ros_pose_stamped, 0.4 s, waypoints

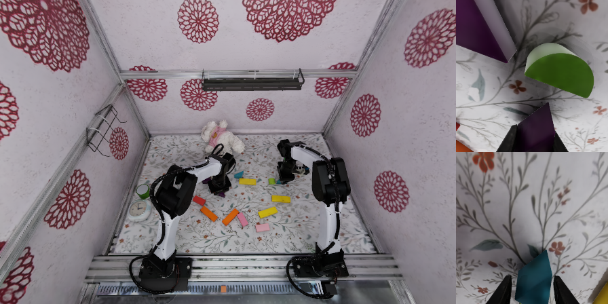R 399 -231 26, -1 0 -100, -100 -1 1, 41. L 326 98 22, -2 0 -100, 37 -93 -1, 29. Camera -128 52 887, 64 0 -77, -1 -100 -1
right_pose: {position: {x: 0.3992, y: -0.2308, z: 0.0262}, orientation: {x: 0.709, y: -0.705, z: -0.005, w: 0.006}}
right_gripper: {position: 0.0407}
left_pose: {position: {x: 0.3263, y: 0.0979, z: 0.0222}, orientation: {x: -0.982, y: -0.189, z: 0.011, w: 0.003}}
left_gripper: {position: 0.0293}

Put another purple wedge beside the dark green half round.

right_pose: {position: {x: 0.3845, y: -0.2216, z: 0.0969}, orientation: {x: 0.747, y: -0.664, z: 0.000, w: 0.000}}
right_gripper: {position: 0.0810}
left_pose: {position: {x: 0.3345, y: 0.0942, z: 0.0912}, orientation: {x: -0.992, y: -0.128, z: 0.003, w: -0.001}}
left_gripper: {position: 0.0187}
